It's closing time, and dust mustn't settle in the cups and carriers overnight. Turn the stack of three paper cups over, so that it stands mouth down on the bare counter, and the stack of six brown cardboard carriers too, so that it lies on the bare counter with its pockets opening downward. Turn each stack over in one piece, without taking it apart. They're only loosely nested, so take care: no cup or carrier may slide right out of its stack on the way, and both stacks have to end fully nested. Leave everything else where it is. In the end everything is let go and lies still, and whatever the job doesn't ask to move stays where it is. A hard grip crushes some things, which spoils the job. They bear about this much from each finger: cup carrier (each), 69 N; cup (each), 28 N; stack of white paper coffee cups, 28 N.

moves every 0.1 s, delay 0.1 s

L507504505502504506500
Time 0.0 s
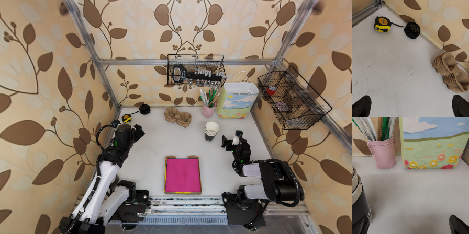C549 R590702378503526596600504496092 L441666364495554584580452536092

L513509511504508512500
L518512516507512518500
L518509520509512521500
L516504522512512522500
L516499524514512522500
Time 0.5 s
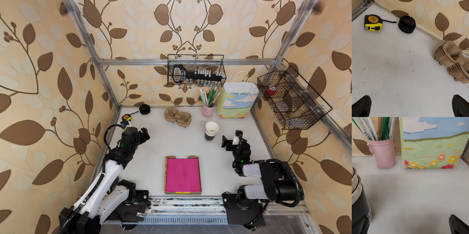C549 R590702378503526596600504496092 L446673366498553585589462526092

L516498524514512522500
L518498524514513522500
L519496523515513521500
L519496523515513521500
L519496523515514521500
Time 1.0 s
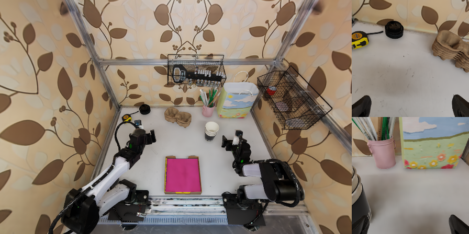C549 R590702378503526596600504496092 L455680374502545589599487504092

L520496523515514521500
L521496522515514521500
L524496521515515520500
L524496521515516520500
L525496521515516520500
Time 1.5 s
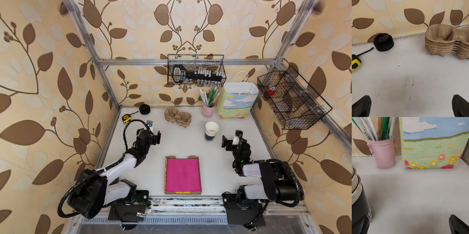C549 R590702378503526596600504496092 L462686381508538592598514486092

L526496521515516520500
L527495520515517520500
L526496519515517519500
L526496519515517519500
L527496519515517519500
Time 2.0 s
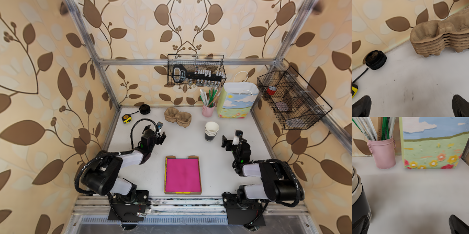C549 R590702378503526596600504496092 L470692388516533593587540471092

L528494520515517519500
L529491521516518519500
L530488523517518518500
L530490522516518518500
L529493522515517519500
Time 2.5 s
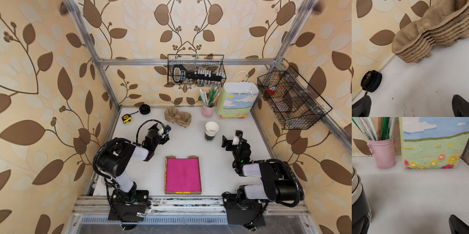C549 R590702378503526596600504496092 L478698394527531591566563459092

L522490516513513513500
L521491514512512512500
L519493513511512511500
L520495515510511511500
L516495511508509508500
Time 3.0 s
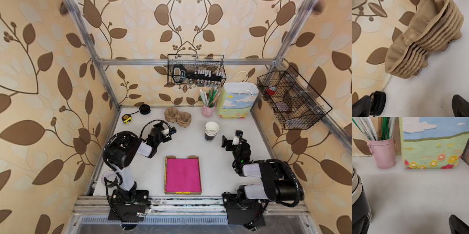C549 R590702378503526596600504496092 L485700399536528589547577456092

L513494509508507507500
L512493509508507506500
L513495510507507506500
L513495510507507505500
L512495510507506505500
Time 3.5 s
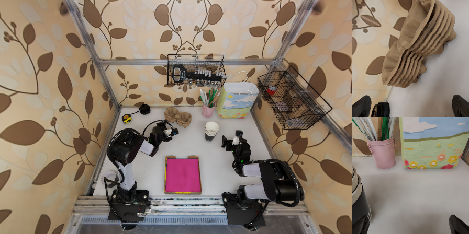C549 R590702378503526596600504496092 L488702401540528587536583457092

L512497509506506505500
L510496508505505504500
L508494506505504502500
L506494505504503501500
L505495505503502500500
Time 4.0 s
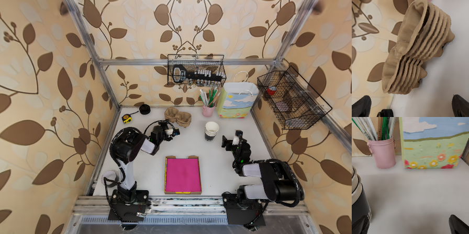C549 R590702378503526596600504496092 L490702402542528586529586458092

L505495505503502499500
L505495505503502499500
L504495504503501499500
L503495502
L501496501
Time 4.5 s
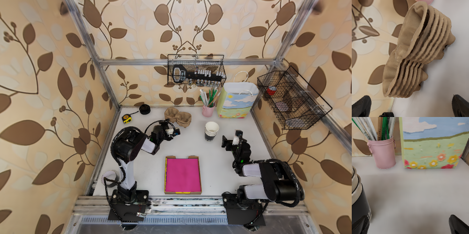C549 R590702378503526596600504496092 L491702403544527586528587459092

L501498501
hold
hold
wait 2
L504504506504502506500
L507507513509504513500
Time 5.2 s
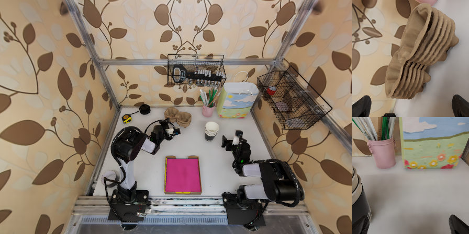C549 R590702378503526596600504496092 L492701404544525586528587460092

L511510519512506518500
L512509520514507520500
L513507522516507521500
L514506524517508521500
L516506528514506517500
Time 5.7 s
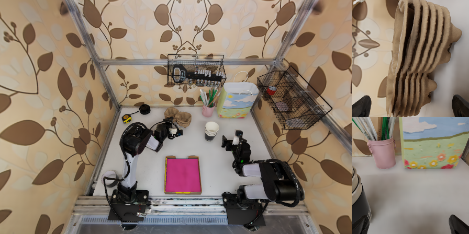C549 R590702378503526596600504496092 L496706412545522586506596472092

L517506530510505513500
L515504527506503508500
L512505522502502505500
L508510516499501504500
L507514512497500503500
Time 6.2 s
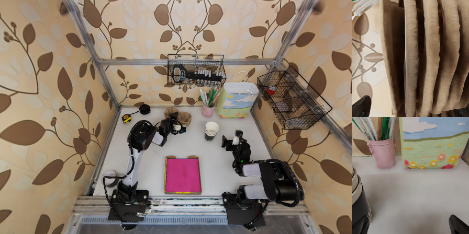C549 R590702378503526596600504496092 L503706423547515587494599486092

L504515506496500503495
L501514502495500502495
L500512499496500502494
L500510499496500502494
L500509499496500502494
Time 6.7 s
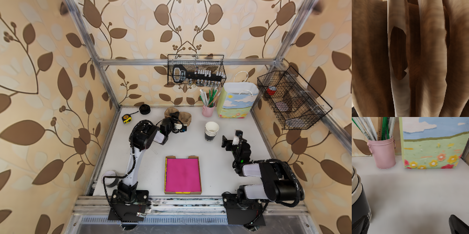C549 R590702378503526596600504496092 L504707426547516587493599486085

L500509499496500502494
L500507499497500501494
L500505499498500501494
L500502499499500500494
L500501499500500500494
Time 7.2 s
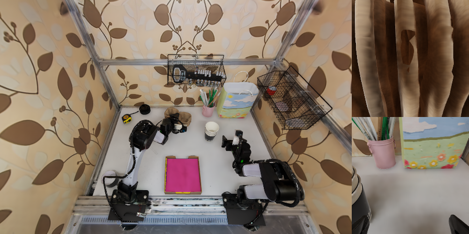C549 R590702378503526596600504496092 L504709426547519586492598482074

L500500500500500500494
L500500500500500500494
L500500500500500500494
L500501499500500500494
L499501499500500500494
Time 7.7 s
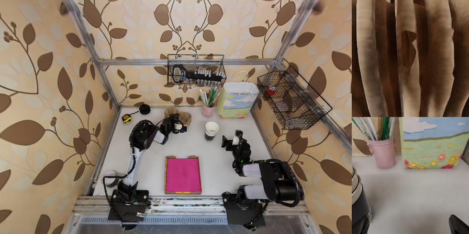C549 R590702378503526596600504496092 L504709426547519586492598482065

L500501499500500500494
L500500499500500500494
L500500499500500500495
L500500499500500500507
L497491499
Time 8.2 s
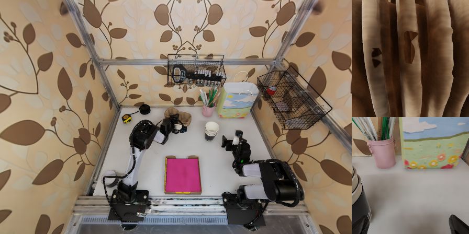C549 R590702378503526596600504496092 L504709426547520586491598482063

L495482499499499500500
L484471498497497501500
L473460498495494502500
L458449498494491502500
L445442500494488502500
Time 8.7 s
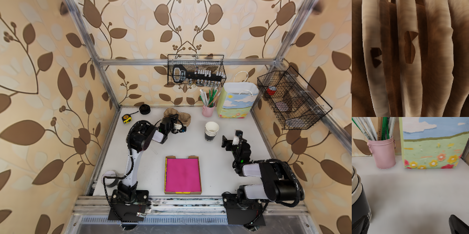C549 R590702378503526596600504496092 L502706424546527585489596476063

L447451501495488502500
L458467499495490502500
L472483497494493502500
L479491496494495502500
L483486496497496501500
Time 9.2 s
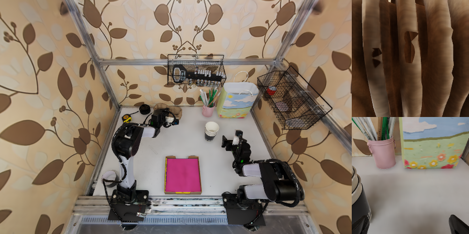C549 R590702378503526596600504496092 L486695425534535587488594467063

L484477498501497499500
L483471500503496499500
L483470501503496498500
L485472501503496499500
L487472501503497499500
